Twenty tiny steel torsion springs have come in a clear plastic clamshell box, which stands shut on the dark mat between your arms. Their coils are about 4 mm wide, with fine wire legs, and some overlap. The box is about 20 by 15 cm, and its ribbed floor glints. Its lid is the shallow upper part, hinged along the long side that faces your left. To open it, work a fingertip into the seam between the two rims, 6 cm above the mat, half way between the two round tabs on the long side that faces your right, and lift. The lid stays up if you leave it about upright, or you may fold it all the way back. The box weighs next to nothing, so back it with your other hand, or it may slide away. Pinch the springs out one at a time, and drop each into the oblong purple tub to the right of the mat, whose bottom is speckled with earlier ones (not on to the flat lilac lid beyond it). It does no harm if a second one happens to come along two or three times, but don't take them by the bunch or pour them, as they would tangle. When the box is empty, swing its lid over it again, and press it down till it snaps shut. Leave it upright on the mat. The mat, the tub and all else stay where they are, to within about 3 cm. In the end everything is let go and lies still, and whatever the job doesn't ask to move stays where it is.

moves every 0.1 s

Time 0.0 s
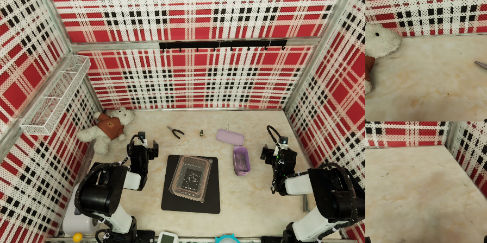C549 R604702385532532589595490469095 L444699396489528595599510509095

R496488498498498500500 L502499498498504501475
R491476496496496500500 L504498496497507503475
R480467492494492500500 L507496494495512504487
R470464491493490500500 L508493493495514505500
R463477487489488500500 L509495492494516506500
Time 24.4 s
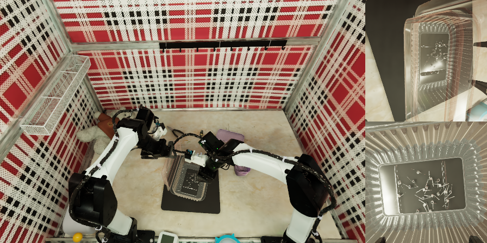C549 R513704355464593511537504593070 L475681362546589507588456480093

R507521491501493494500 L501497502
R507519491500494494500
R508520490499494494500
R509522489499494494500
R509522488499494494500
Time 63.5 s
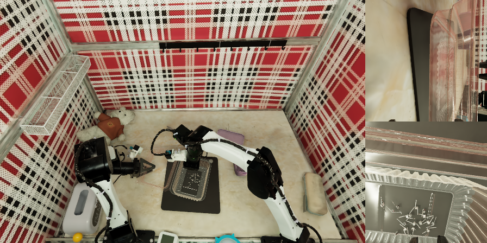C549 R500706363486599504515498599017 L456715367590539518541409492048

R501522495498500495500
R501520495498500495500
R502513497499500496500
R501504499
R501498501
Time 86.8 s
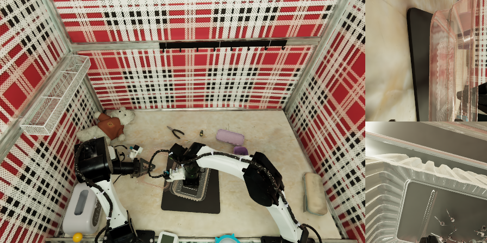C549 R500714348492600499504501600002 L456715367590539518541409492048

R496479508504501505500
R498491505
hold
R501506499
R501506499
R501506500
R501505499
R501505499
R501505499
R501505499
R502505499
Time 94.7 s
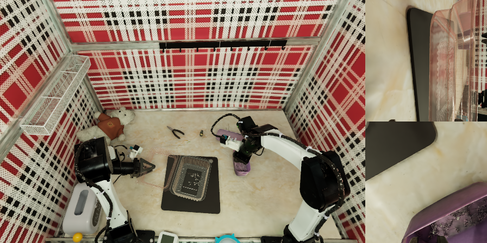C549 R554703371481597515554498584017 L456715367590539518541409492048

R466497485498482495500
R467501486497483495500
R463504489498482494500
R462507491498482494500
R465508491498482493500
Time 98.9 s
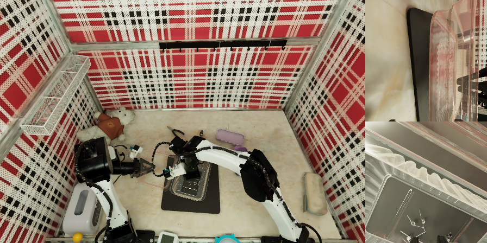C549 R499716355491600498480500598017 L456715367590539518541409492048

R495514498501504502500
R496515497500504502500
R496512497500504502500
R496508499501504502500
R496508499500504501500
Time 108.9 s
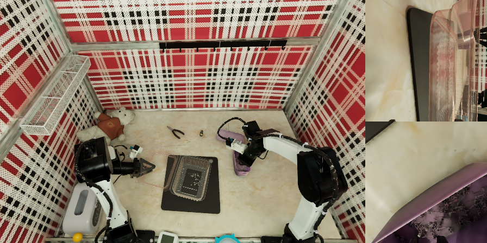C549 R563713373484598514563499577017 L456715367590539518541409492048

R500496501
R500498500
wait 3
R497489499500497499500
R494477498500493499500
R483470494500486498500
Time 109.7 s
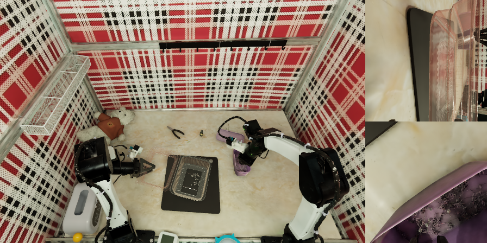C549 R563710373484598514563499578017 L456715367590539518541409492048

R473467492501479498500
R462477486500474497500
R459489480499472496500
R460497479498472496500
R461502480498472495500
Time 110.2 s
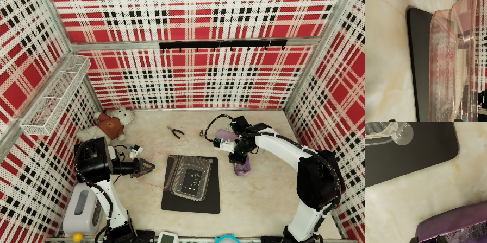C549 R547702369481597512537496593017 L456715367590539518541409492048

R460504483498472495500
R460507484497472494500
R460509483497472494500
R461508483498472494500
R462508482498472494500
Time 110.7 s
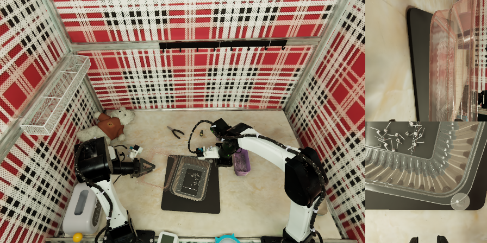C549 R530701364481598505504495600017 L456715367590539518541409492048

R462508482498472493500
R462509482498472493500
R463510482498472492500
R464510481498472492500
R467510482498473492500
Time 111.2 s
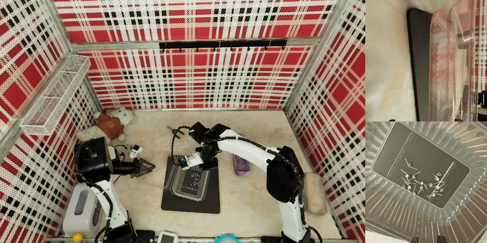C549 R512701360482598500471495595017 L456715367590539518541409492048

R479511485498479492500
R486516486498483492500
R491520487498486492500
R490522488499487493500
R490521489499489494500
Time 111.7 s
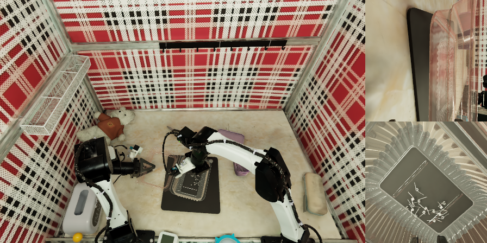C549 R504703356486599496454497589017 L456715367590539518541409492048

R493520491499492494500
R495519495500494495500
R497519496500496496500
R497520497500496496500
R498523495499496496500
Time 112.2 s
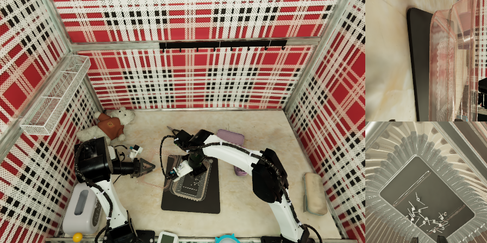C549 R502705355486599496451496587017 L456715367590539518541409492048

R499525493499496495500
R500525493499496494500
R500522494499497495500
R500519496499497495500
R502519496499497495500
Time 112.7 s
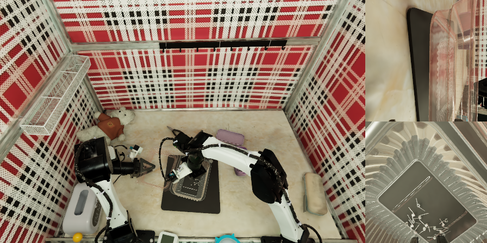C549 R501707354486599496450496587017 L456715367590539518541409492048

R502518496498498495500
R502518496498498494500
R503515496499498495500
R502509497499498496500
hold
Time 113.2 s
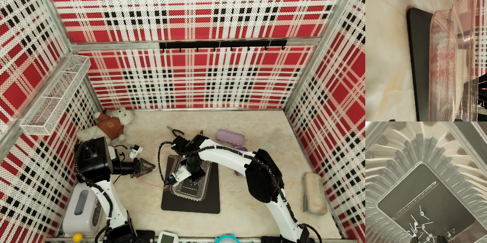C549 R501712353490599495449499586017 L456715367590539518541409492048

R501498500
R501498501
R500498501
R499498501
R499498501
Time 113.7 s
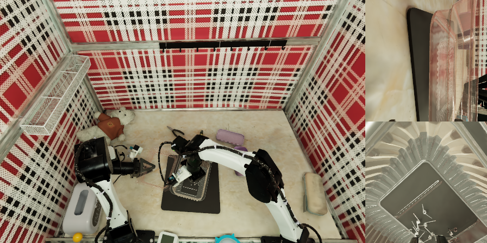C549 R501711352491599494448500585017 L456715367590539518541409492048

hold
hold
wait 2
R499510498
R499518496
R499519496
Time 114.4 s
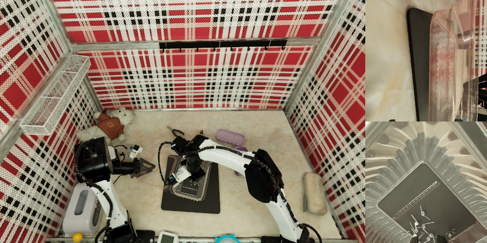C549 R501713352491599494448500585017 L456715367590539518541409492048

R499522495
R496520495
R496520495
R497519495
R498515497
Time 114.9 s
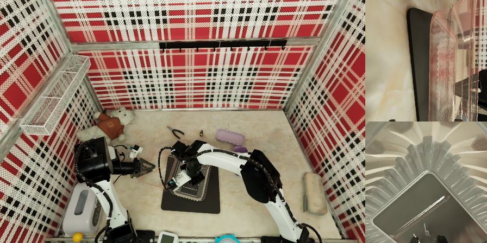C549 R501719351491599494447500585017 L456715367590539518541409492048

R498513498
R498513498
R500514497
R501515496
R500513496
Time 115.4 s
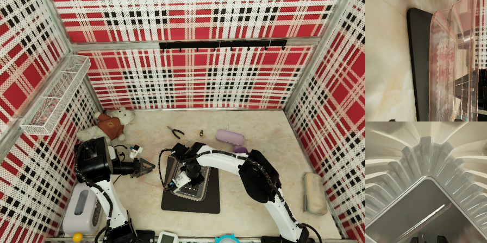C549 R501722351491599494447500585017 L456715367590539518541409492048

R499510497
R500507497
R500506497
R501506496
R501506496
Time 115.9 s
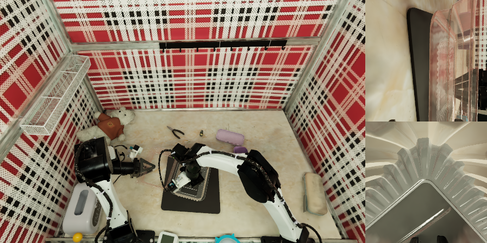C549 R500723351490599495447499585017 L456715367590539518541409492048

R501505496
R501504496
R501504497
R501504496
R501504497
R501504497
R501504496
R501504497
R501504497
R501504496
R501504496500499500495
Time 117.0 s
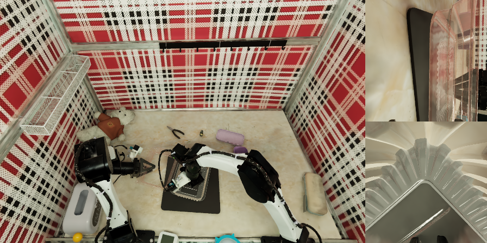C549 R500723351490599495448499586016 L456715367590539518541409492048

R501504497500499500495
R502504497499499500495
R502504497499499499495
R502504497499499499495
R502504497499499499495
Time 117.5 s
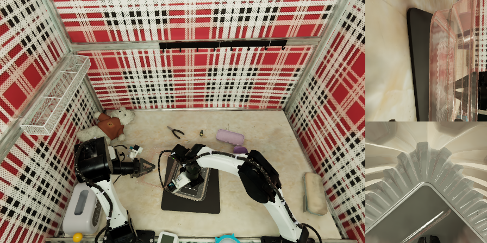C549 R500723351489599495448498585004 L456715367590539518541409492048

R503504498499499499495
R503504498
R503504498
R503504498
R503497498499500499509
R503489498
R503478498
R503466499
R502459502
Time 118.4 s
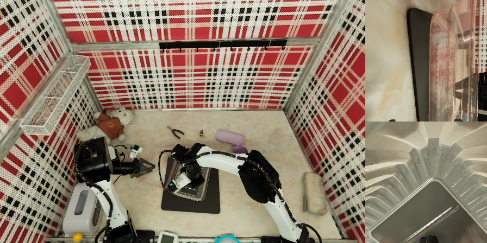C549 R501721350492599493448501585003 L456715367590539518541409492048

R499454507
R500462507
R502471505
R503478503
R501480503
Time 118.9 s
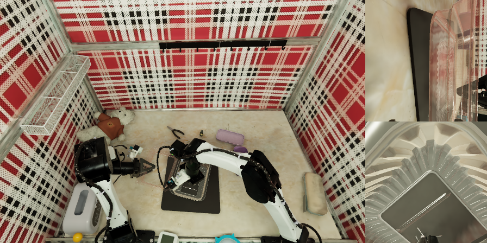C549 R501716350493599493448503585003 L456715367590539518541409492048

R499480505502499503500
R498480505502499503500
R498483505502500504500
R499487504502500503500
R500493502
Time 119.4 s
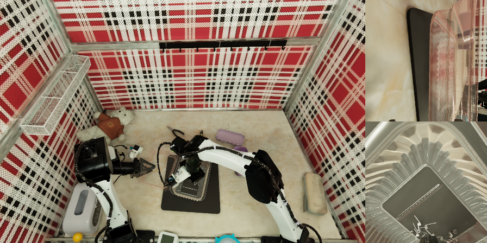C549 R501710352490599495447500585003 L456715367590539518541409492048

hold
R500503499
R500504499
R500504499
R500504499
R500504499
R500504499
R500503499
R500503499
R500503499
R504491502500504500500
R508479504500508500500
R519467509500515501500
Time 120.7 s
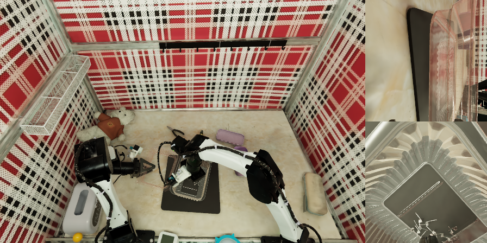C549 R502710352491599494449500586003 L456715367590539518541409492048

R528455515500522502500
R536460520501525504500
R541474519500526503500
R535491512499521502500
R530500514499520502500
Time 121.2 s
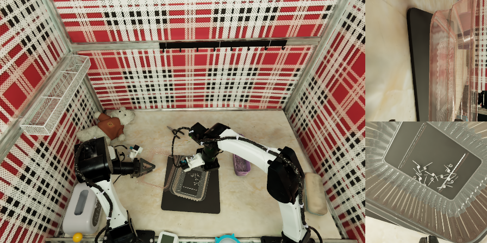C549 R517700358488599498475499597003 L456715367590539518541409492048

R529500517500521503500
R524496517501518504500
R527493520503520505500
R528492522503521505500
R525494517502518505500
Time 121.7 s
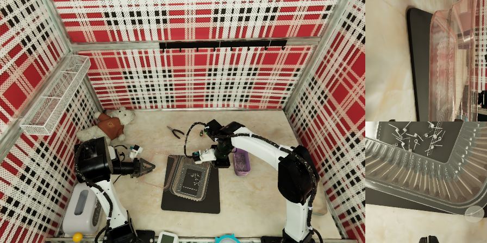C549 R531701363487599500499499600003 L456715367590539518541409492048

R527495520503519505500
R529496520502520505500
R525495517502518504500
R527495520503519504500
R529495520503520504500
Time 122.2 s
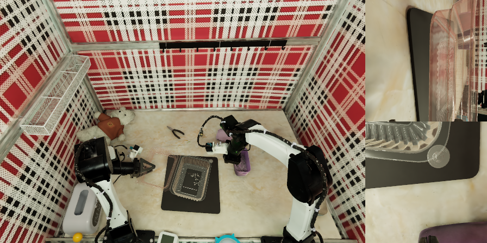C549 R544702369485599505522499598003 L456715367590539518541409492048

R525495517502518504500
R529495520502519504500
R530496521503520504500
R526496518502518504500
R522502516502518503500
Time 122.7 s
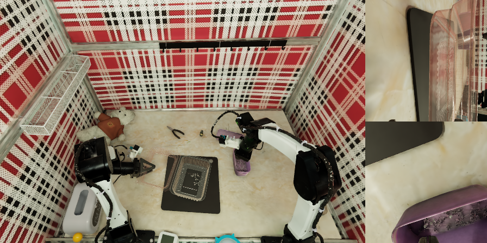C549 R557703374485598508544499590003 L456715367590539518541409492048

R515507514503516503500
R513511511502515503500
R510510511503513503500
R507507512504511503500
R503507510504509503500
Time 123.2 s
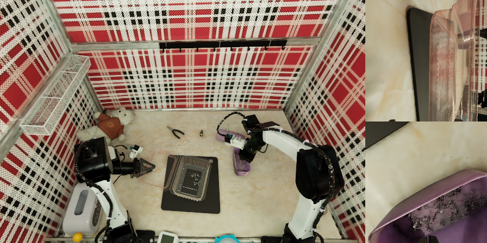C549 R563709375485598511557500582003 L456715367590539518541409492048

R500506508503507502500
R500505508503506502500
R500505508503506502500
R501507507502506502500
R502508507501506502500
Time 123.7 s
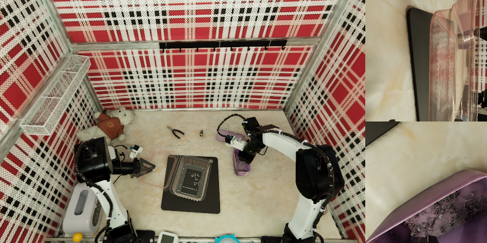C549 R563712376484598513561499580003 L456715367590539518541409492048

R501505507502505502515
R500503506501504501515
R500503504501503501509
R500502504
R499502504
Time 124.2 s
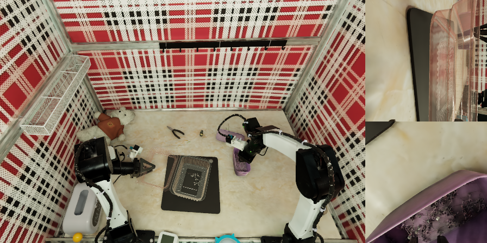C549 R563712377484598514562499578017 L456715367590539518541409492048

R500501504
R500501503
R500501502
hold
hold
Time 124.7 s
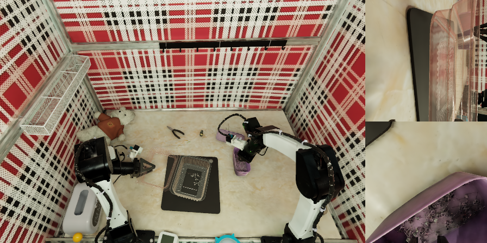C549 R563712377484597516564498577017 L456715367590539518541409492048

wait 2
R497490499499496499500
R494478497499493499500
R483471493499485498500
R475469488500479498500
R465479480500474497500
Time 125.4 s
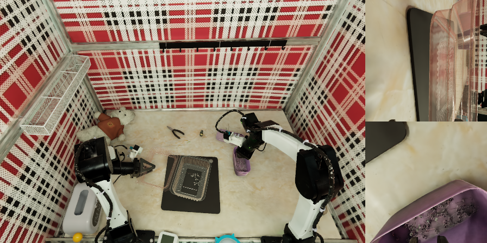C549 R559706378483597514555497583017 L456715367590539518541409492048

R462488475499471497500
R461492475499471496500
R462492478500471497500
R461495480500471497500
R462498478499471496500
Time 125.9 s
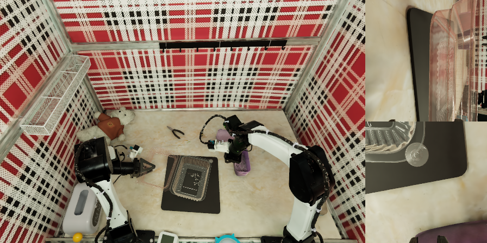C549 R542704370482598508524497597017 L456715367590539518541409492048

R462499478499471496500
R463498478500471496500
R464497478500472496500
R464497478500472495500
R464498478500472495500
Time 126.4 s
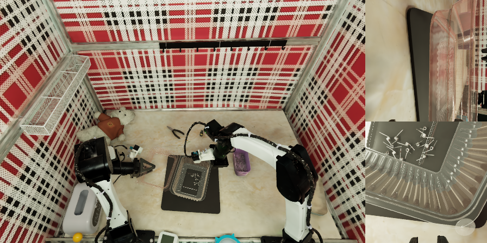C549 R525704364482598501490497599017 L456715367590539518541409492048

R466499478500471495500
R468499478500471494500
R470498479500472494500
R481498484500479495500
R487503484500483495500
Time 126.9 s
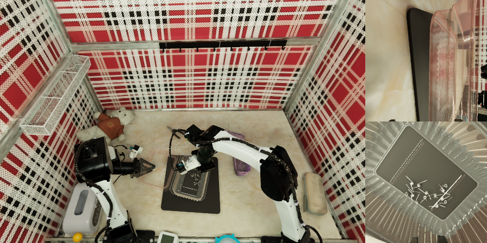C549 R510704358485599497461497592017 L456715367590539518541409492048

R492507485500486495500
R490509487500487495500
R490508488500489496500
R493507491501491496500
R497506493501494497500
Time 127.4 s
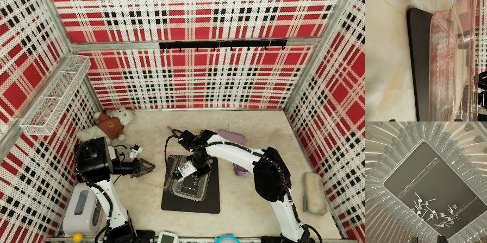C549 R507707355488599494452499588017 L456715367590539518541409492048

R498507495501495497500
R498509495501496498500
R498511494501496498500
R499512493501496497500
R500511493501496497500
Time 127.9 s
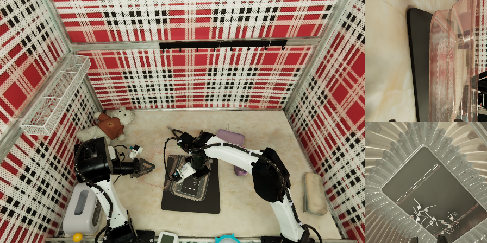C549 R505709354487599495451498587017 L456715367590539518541409492048

R500508494501496497500
R502507495500497497500
R502506496500497497500
R503506495500497497500
R503506495500497497500
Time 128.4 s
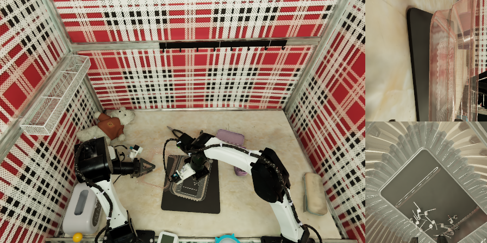C549 R505710354487599495450498587017 L456715367590539518541409492048

R503505496500497497500
R502503497500498498500
R502501499
hold
hold
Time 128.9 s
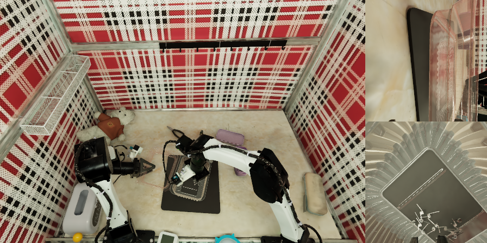C549 R505711353489599495448499586017 L456715367590539518541409492048

hold
hold
hold
hold
hold
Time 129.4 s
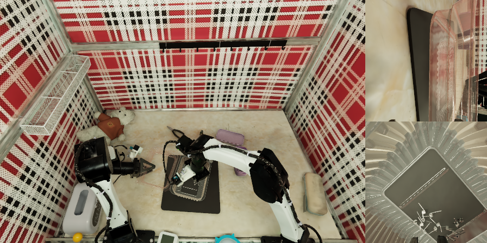C549 R505711353490599494448500585017 L456715367590539518541409492048

hold
R498508497500497500500
R497517495500494500500
R497517495500494500500
R496519496501494501500
R494517498501494502500
R494516499502494502500
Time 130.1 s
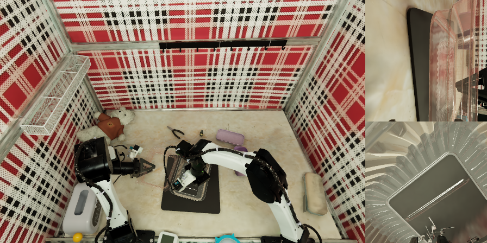C549 R506717350492599492443502582017 L456715367590539518541409492048

R493514500502495502500
R493511500501496502500
R494510500501497502500
R495510501
R496511500
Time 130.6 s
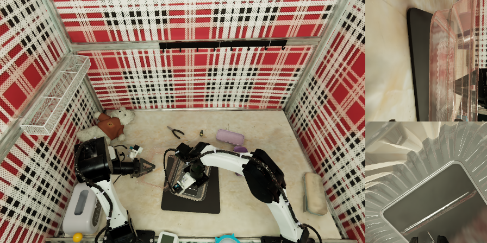C549 R505721350492599493440501580017 L456715367590539518541409492048

R496512500
R496510500
R495506501
R495504501
R495504501
R495504501
R495504501
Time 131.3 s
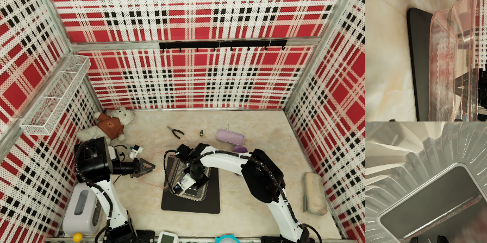C549 R505723350492599493439501580017 L456715367590539518541409492048

R496504501
R497504500
R498504500
R500504499
R501504498
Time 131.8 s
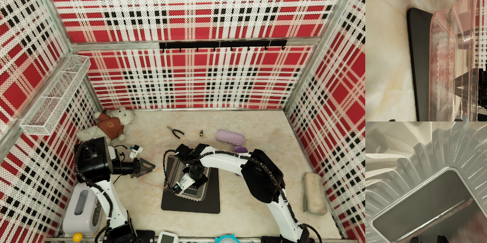C549 R504723351490599494439499579017 L456715367590539518541409492048

R502503498
R502503498
R502503498
R501503498
R501503498
R502503498
R501503498
R501503498499500499495
R501503498499500499495
R502503498499500499495
R502503498499500499495
R502503498499500499495
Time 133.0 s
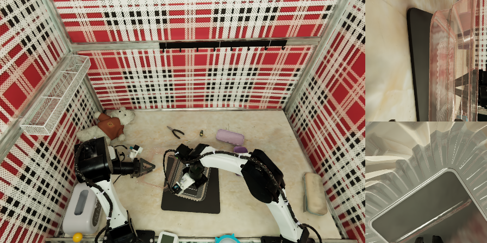C549 R504723351490599494439498579008 L456715367590539518541409492048

R503503498499500499495
R503503498500500499495
R503503499
R503503499
R504503498
R504503498
R504496498499500498509
R504489498
R503477499
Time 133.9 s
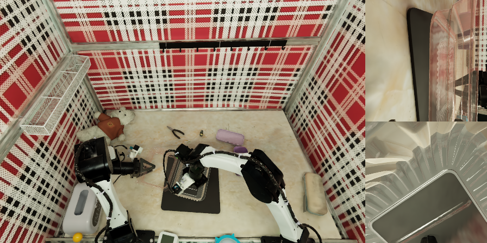C549 R504723350490599494439499579000 L456715367590539518541409492048

R503466499
R501458503
R498453507
R500462506
R504473503
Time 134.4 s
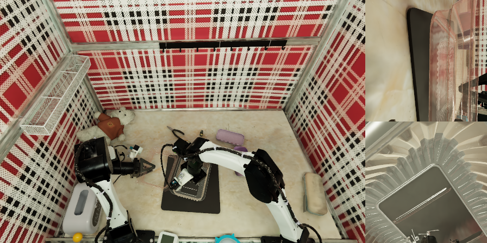C549 R502715352490599493438499579000 L456715367590539518541409492048

R507482500
R505483501
R503483503
R503483504
R501484504
